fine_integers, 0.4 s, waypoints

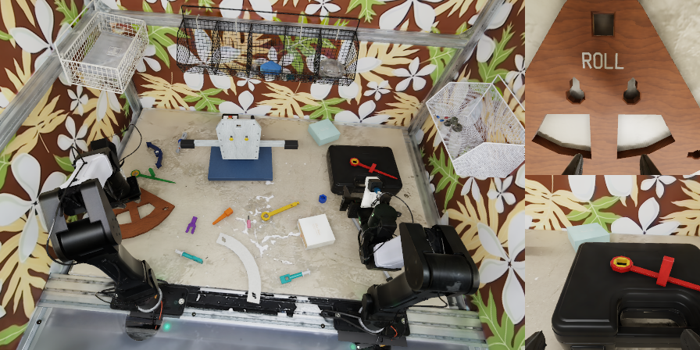R 354 -288 101, 98 6 -20, 6 -100 2, 95. L 262 431 62, 9 4 -100, 50 -87 1, 42. Camera -158 2 876, 57 2 -82, 8 -100 3
35415,-28846,10057,-24132,-974,-19773,9460,26244,43088,6186,-30194,-8066,-1440,4195

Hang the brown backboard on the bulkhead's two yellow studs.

35415,-28847,10059,-24132,-973,-19774,9460,25063,43223,6082,-30319,-8183,-91,4166
